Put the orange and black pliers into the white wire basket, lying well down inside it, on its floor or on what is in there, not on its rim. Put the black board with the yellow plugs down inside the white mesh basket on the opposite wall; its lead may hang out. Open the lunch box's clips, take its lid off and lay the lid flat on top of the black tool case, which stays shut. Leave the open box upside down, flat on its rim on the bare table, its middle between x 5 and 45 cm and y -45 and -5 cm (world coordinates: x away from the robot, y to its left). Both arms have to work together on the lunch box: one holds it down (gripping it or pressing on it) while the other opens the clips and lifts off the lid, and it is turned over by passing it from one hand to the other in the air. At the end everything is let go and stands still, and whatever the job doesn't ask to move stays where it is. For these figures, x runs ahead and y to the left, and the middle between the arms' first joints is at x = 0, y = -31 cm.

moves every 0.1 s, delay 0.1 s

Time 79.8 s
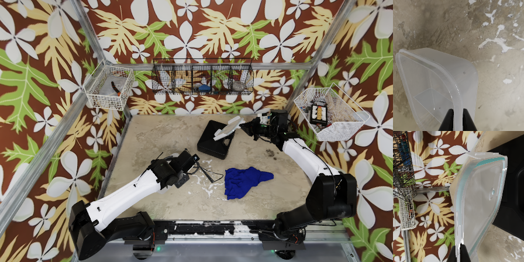C551 R554657384432542560534591475005 L478679331502588547563535431009

R511512484495499500496 L501469513498480482493
R516519478493499500496 L501466515494475477493
R519526476494498500496 L501467518493473473493
R518529476496497500496 L503469519493473471493
R515532478497496500496 L503475519493475470493
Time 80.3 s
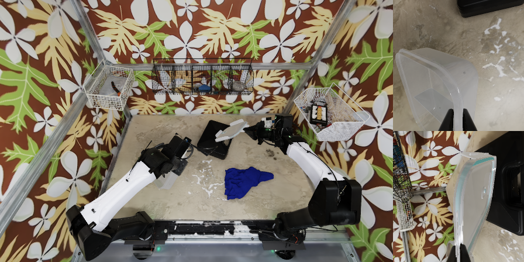C551 R560660379434545560533589470005 L478665339511587549587516453008

R512533480499496501496 L504479520493475469493
R509533484500496501496 L504483521494476468493
R507532486502496501496 L505483524494477467493
R502531492503496500496 L506483527495477467493
R499531496504496500496 L506482530495477466493
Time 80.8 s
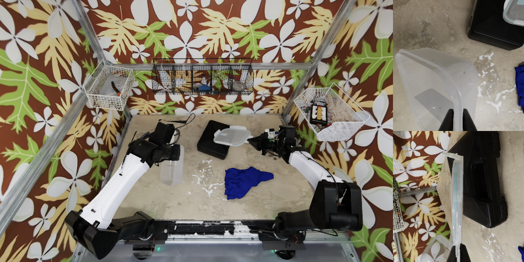C551 R566673373434548558533588465005 L474659346521585548597485483008

R496527500504496501496 L506484530495477466493
R495525503503496501496 L504484530494477466493
R496518502502497501496 L503484529494478466493
R496511501502497501496 L502484529494478465493
R497507500501497501496 L501485526494478465493
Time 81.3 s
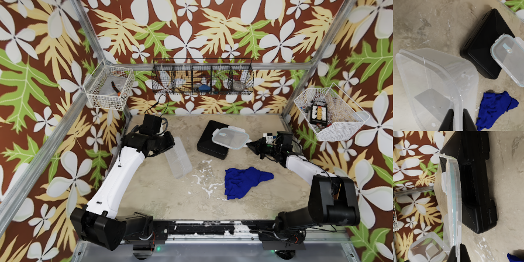C551 R566682372433546558533589468005 L470656357534579550583449523008

R497507499 L500486523494478465493
R497508498 L499491518494480467493
R496508498500497501496 L497497514493481469493
R497508498 L497504507494486476493
R498506497 L498503503496491482493
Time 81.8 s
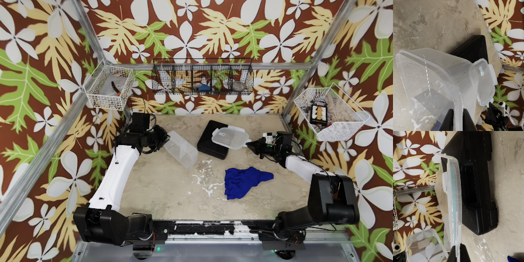C551 R566682373433545559533589469005 L466654364543571556553430549008

R499503498 L503499501500496488493
R499501499 L505493501503499492493
L507491500504501494493
L507492500504502495493
L507493500504503496493
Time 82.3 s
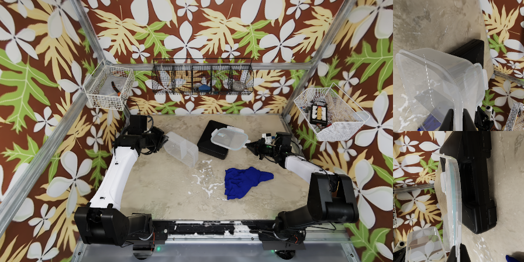C551 R565683372431545557533589470005 L463657365545569556539428558008

L507494500503503496493
L505495500503502497493
L504496500502502498493
L502498500
hold
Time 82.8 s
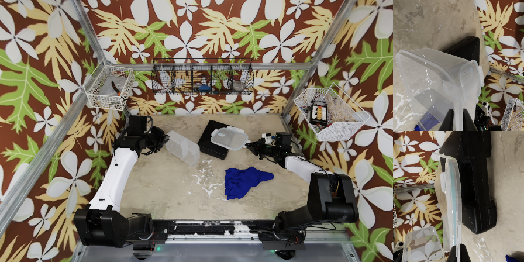C551 R565683372431545557533589470005 L465655365548566557537425555008

hold
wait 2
R498502502
R495505504
R490509510
R484512514
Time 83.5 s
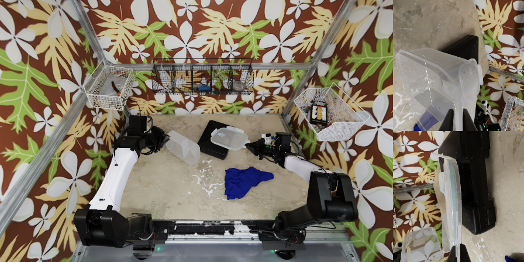C551 R565685373431545557533589470005 L465655365549566557537425555008

R482513518
R483512521501503499496
R485509523503504499496
R485506525504504500496
R486503527505504501496
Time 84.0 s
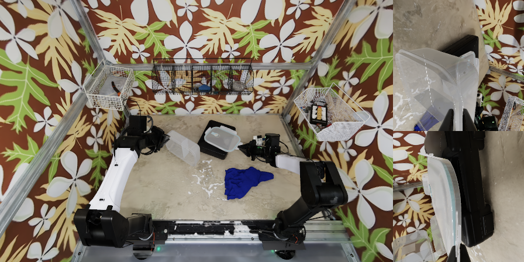C551 R557694376430547553534588467005 L465655365549566557537425554008

R487502527506504501496
R491502524506504501496
R493501521505504500496
R496499517505504500496
R498500514503504500496
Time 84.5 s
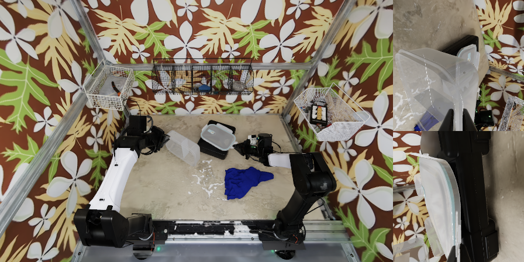C551 R552699381429545554533589470005 L465655365549566557537425554008

R499500511502504500496
R500499509501504500496
R501499507500504500514
R501499507500503499510
R501499506500503499508
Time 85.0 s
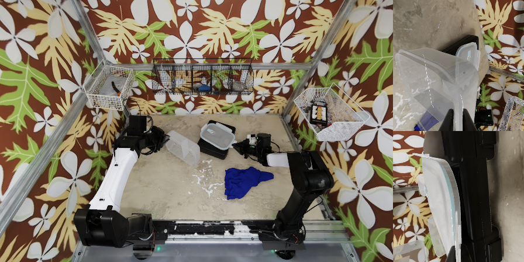C551 R551699383429544556533590471011 L465655365549566557537425554008

R501499506500503499500
R501498506
R501498505
R501498503
R501499500
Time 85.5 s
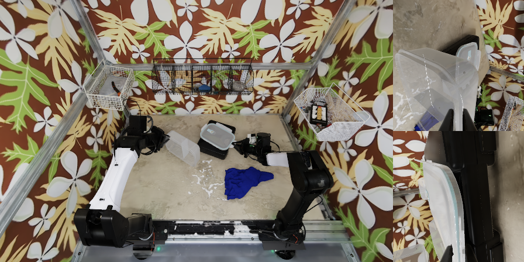C551 R551699384431544558533590470015 L465655364549566557537425555008

R505498495
R509495491
R515491485
R519487480
R522477476503498502500
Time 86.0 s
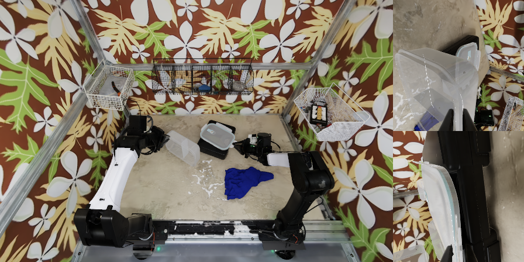C551 R553698383432545558532589469015 L465655365549566557537425555008

R521472475504497504500
R516474476504496504500
R511478478503496504500
R504487482502495502500
R500495485500496502500
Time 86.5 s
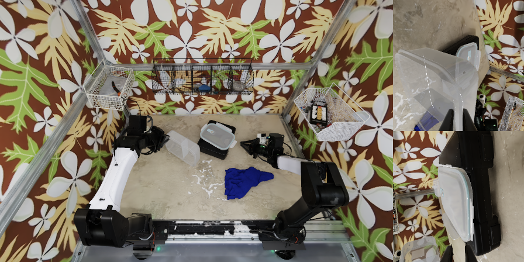C551 R561690379432540561529591472015 L465655365549566557537425555008

R499498488500496501500
R499499489500497501500
R499498490501497501500
R500498490
R500497492
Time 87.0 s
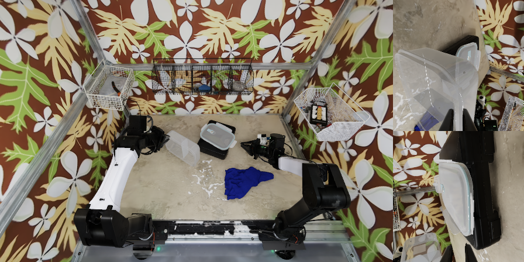C551 R561689376430540560528592472015 L465655365549566557537425555008

R500496496
R500497498
hold
hold
hold
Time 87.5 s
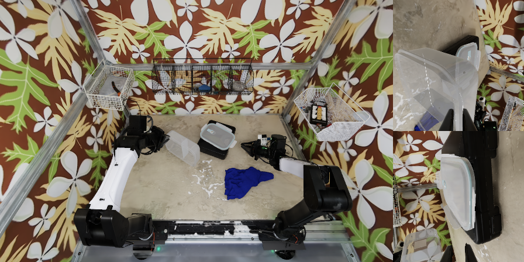C551 R561688375429539559528592474015 L465655365549566557537425555008

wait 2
R494495501510500492500
R488490501520499485500
R476483495531497479513
R464477490539494475513
R459475486543493474524
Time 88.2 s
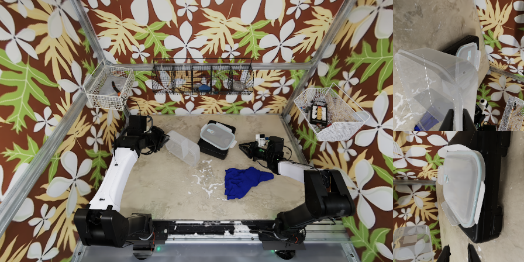C551 R556686371431538561541591490023 L465655365549566557537425555008

R459473486544494474518
R460473486545495475527
R461472485545496476518
R461472484545497477527
R461471482545498478518
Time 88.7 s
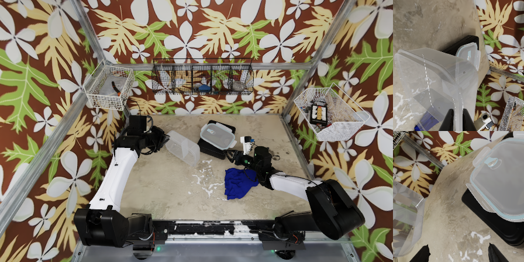C551 R535680359428527564562567541065 L465655365549566557537425555008

R461470480546498479522
R461470478546498479513
R461471476544498481507
R459474474542498482500 L500502499
R461484481530498488500 L500502499
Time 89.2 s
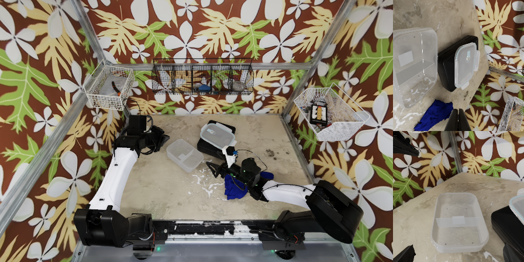C551 R515672345423512563564518575090 L465654365549566557537425554000

R462492490520498492500 L500502499
R467492508512501497500 L500502499
R470488520508503501500 L500502499
R472488524505504503500 L500502499
R473491524503504503500 L500502499
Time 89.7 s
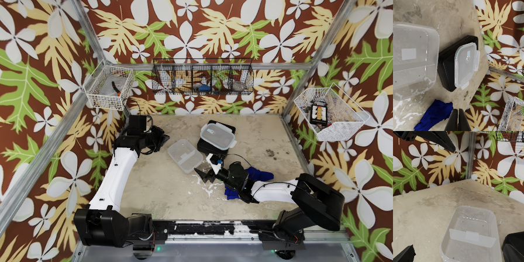C551 R502672342420509560559495580090 L465654365549566557537425554000

R476493521502503503500 L500502499
R478494518501503503500 L500502500
R484495513501502503500 L500502500
R489496509501502503500 L500502499
R493498506500502502500
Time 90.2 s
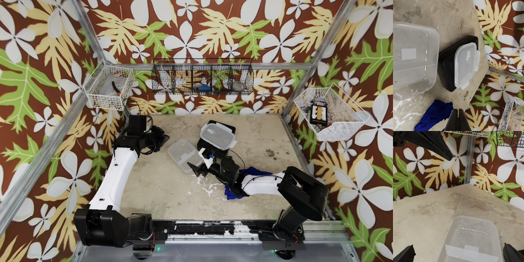C551 R495671348421507560560494580091 L465654365549566557537425554000

R494498505500502502500 L500502500
R494497505501502502460
R494497505501502502460
R494497505500502502460
R495497504500502502460
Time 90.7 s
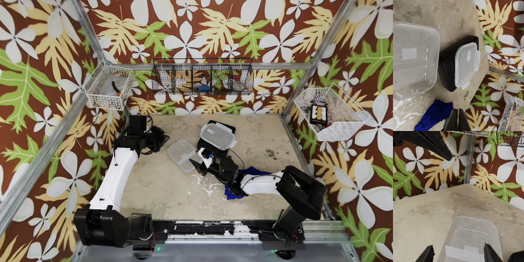C551 R494671349421507561560494579047 L465655365549566557537425554000

R497497502500502502460
R499498501500501502476
R500499501500501501495
hold
hold
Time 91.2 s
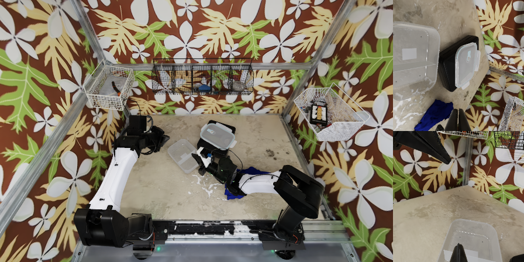C551 R493670350422506562562494578000 L465655365549566557537425554000

hold
hold
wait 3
R503501499496501502500 L497512498496501505500
R506502498491502504500 L494524496492502510500
R510500496487503506527 L491540496486503517514
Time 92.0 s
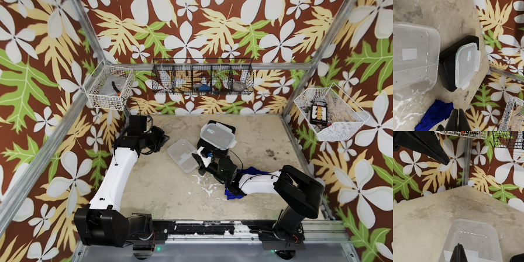C551 R493670350422505563562496578000 L465656365548567557538426555000

R515499493484504507527 L489550495481505522512
R519496491483505508540 L490551496480507524522
R521497489483505508531 L491547497481508524512
R521500489483505508540 L490544497481509524519
R521504489482505507533 L489544496481509524513
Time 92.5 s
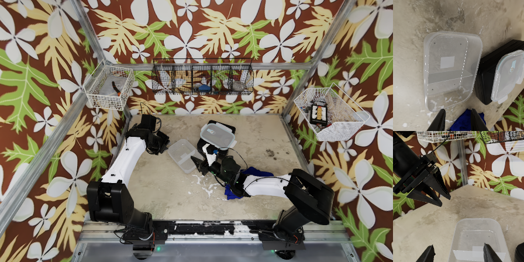C551 R497666348424506565565516574058 L462676365534587535556451567028

R521504490483505506526 L490544496481509523510
R520502490484504506512 L491544496481509522500
R518500490489503505500 L495535497484508517500
R515501490492502503500 L498527499487506513500
R511505493495501500500 L498512497492504509500
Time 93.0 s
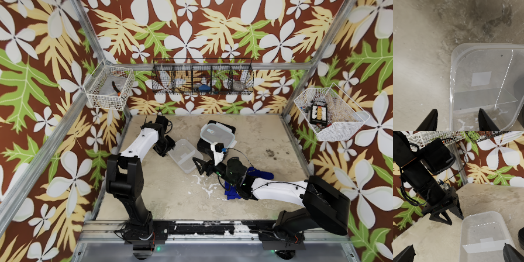C551 R502662346427507568565535567090 L461695367515598512570480568040

R508508495496501498500 L498503496495503506500
R507510496497500497500 L497497494497502505500
R506510496498500497500 L497496494498502504500
R506508496498500497500 L498497494497502504500
R506508496498500497500 L498497494497502503500
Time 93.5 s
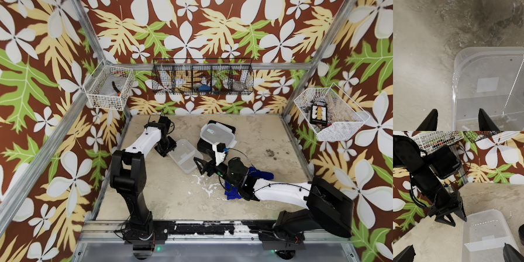C551 R503662345427508568565538566090 L461697368512599509572485568040

R505506497 L499497495498502503500
R503504498 L499499496
R502503499 L499500497
hold
hold
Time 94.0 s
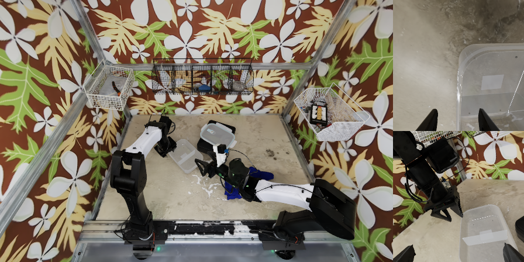C551 R504664344427511568566537565090 L460696366509599507574489566040

R500498500
R500498500
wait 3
L501505501
L502511502
L503521502500500499491
L503531501499500499491
L503534499499500500490
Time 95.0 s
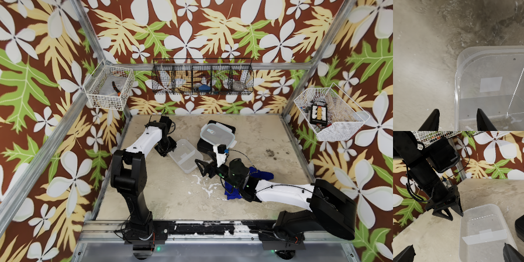C551 R505664344427511568566537565090 L460698367509599508574488566035

L504532500499500500495
L504523502501500499495
L503518503
L502513501
L501510499
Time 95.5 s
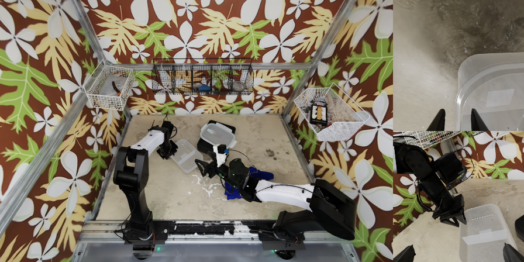C551 R505664344427511568566537565090 L461707368509599507575488566025

L501508497499499500476
L501508495498499500476
L501508495498499500492
L501508495498499500495
L501507495498499500495
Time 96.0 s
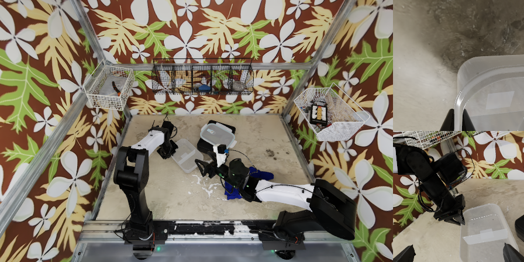C551 R505664344427511568566537565091 L461707368509599508575488565006

L500508494498499500495
L500508494
L500508494
L500508494
L500508494
L500508494
L500508494
L500508494
L500508493
L500504494
L500500494
L500490494
L501481495
L501469493499500497495
L501457494502501494495
L502447500510501487495
L503438504517500480495
L504441513523497475495
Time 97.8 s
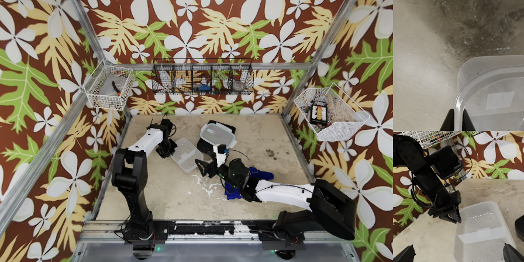C551 R505664344427511568566537565091 L461699366513599508574485565006

L507451517526496472495
L515467519527497471495
L520473522527497471495
L521470522529497470495
L521463522532496470495
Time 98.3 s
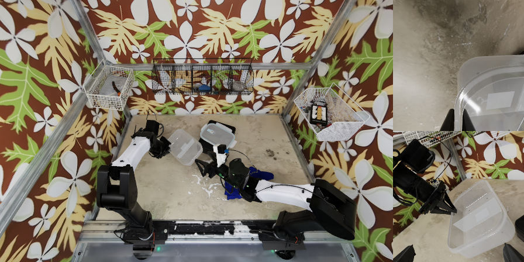C551 R505664344427511568566537565091 L462691368537588531560452564006

L517454520535496470495
L515447519538496470495
L512442519540498470495
L511439518541499471495
L510448512537500473495
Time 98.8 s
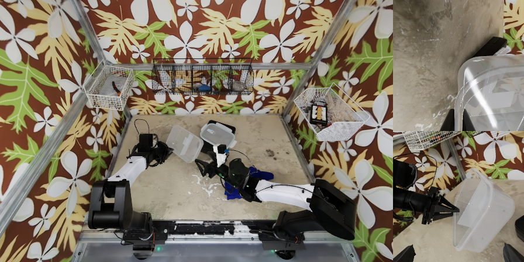C551 R505664344427511568566537565091 L466689369556561556534421551006

L509457506532501476495
L507469500524502482495
L504477499517502487495
L503477502514503492495
L502477503512503495495
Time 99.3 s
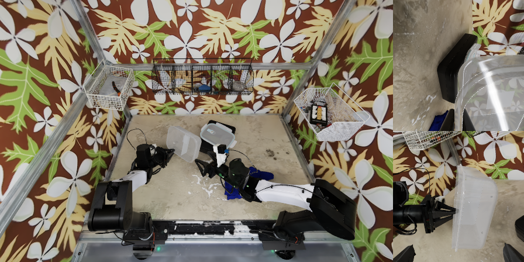C551 R505664344427511568566537565091 L468688367564538567514408537006

L502475504512503497495
L501477503511503497495
L501480502509503498495
L501481502509502498495
L501483502508502498495
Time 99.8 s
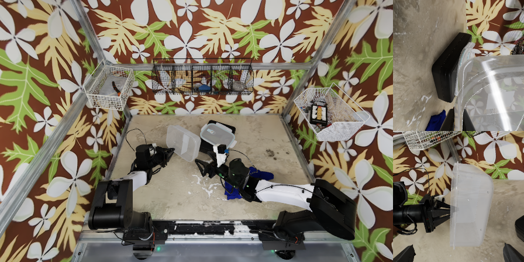C551 R505664344427511568566537565091 L468686368565532568512406533006

L501486501506501499495
L501490501504501500495
L500494500
L500496500
L500497501
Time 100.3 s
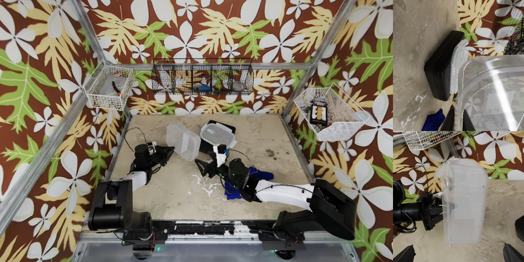C551 R505664344427511568566537565091 L468683368567528569511405528006

hold
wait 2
R498499504
R496499508
R492499514
R487501518
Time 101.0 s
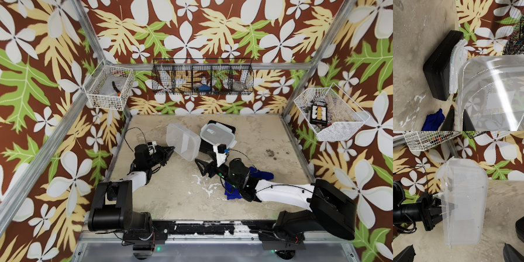C551 R504663344427510568566537565091 L468683368567528569511405528006

R485505521
R484507518
R482506516
R482506515
R483506515
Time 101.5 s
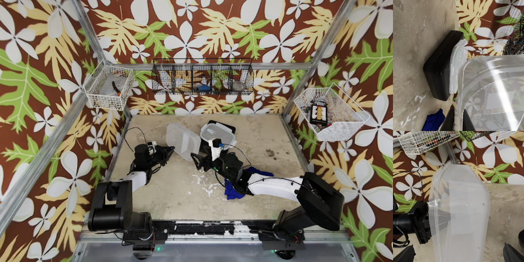C551 R499663352428510569567537564091 L468683368567528569511404527006

R484507514
R488507510
R492507506
R495507503
R496507503
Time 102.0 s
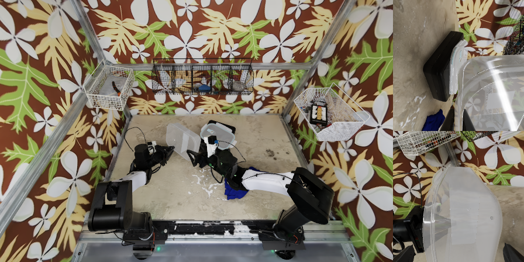C551 R495663355428510569567537564091 L468683368567528569511405528006

R496507503500499499460
R497507502500499499460
R498504501500499499460
R498502499500499500460
R498502499500499500460
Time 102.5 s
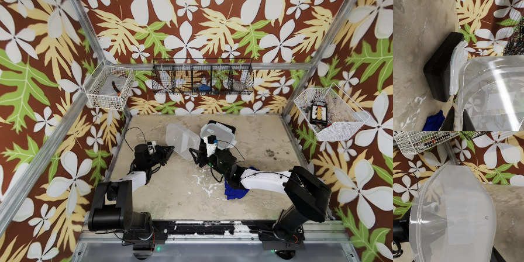C551 R495664356428510569567537564057 L468683369566528569511405528006

R498502498500499499460
hold
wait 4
L501499499500501499523
L501499499500501499523
L500499499500500499517
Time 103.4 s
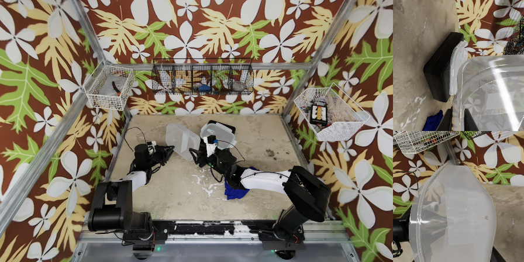C551 R495665356428511568567537565057 L468682369567528569511404527020

R500496500
R501496500
R500496500
R500496500 L495500494
R500496500 L490498490
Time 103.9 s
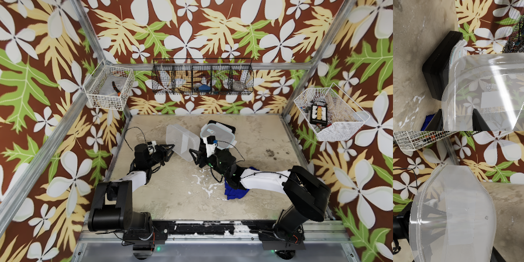C551 R495665356428512568567537565057 L468682369567527569511404528028

R501497500 L482496480
R502500501 L477497473
R504504500506502493490 L477503471496501502500
R505505498514502487490 L481511473493503503500
R507506492524503480490 L488522479488504505500
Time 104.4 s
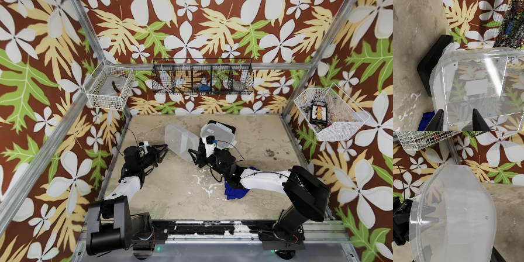C551 R494665356427511567567533567057 L460674363565523572511403521028

R508509486531503474490 L491526485485504506500
R510510482534503472490 L491518491487504506500
R511506484535504472490 L487510494490503506500
R513503486535505473490 L484508493491502506500
R513503488534506473490 L484508491490501505500
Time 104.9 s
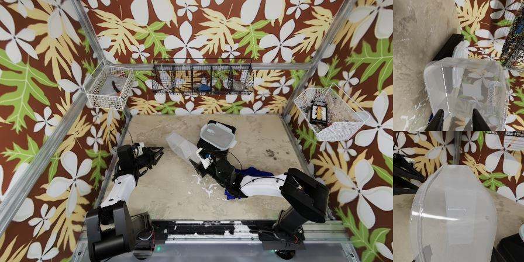C551 R495673349431515570569486571057 L454675360565533569518406528028

R511505489533505472490 L486507491490501504500
R509509490532505471490 L488506491490501504500
R505513492530504470490 L492504492490501504500
R503518493529503469490 L494504493490501504500
R500518494528503468490 L497504493489501504500
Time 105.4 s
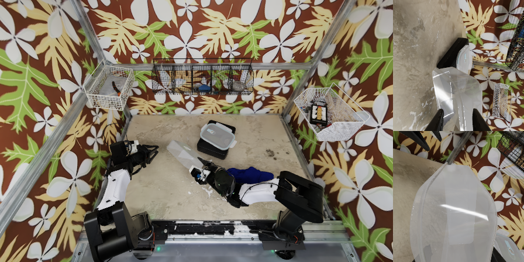C551 R497678343436514575555441559057 L449672360563539568524408531028

R498517495528503468490 L497505493489500504500
R498516495527503468490 L497506493488500505500
R497515496527504469490 L497507491487501506500
R498513496526505470490 L496505491488501506500
R497512495525505472490 L494504490488501506500
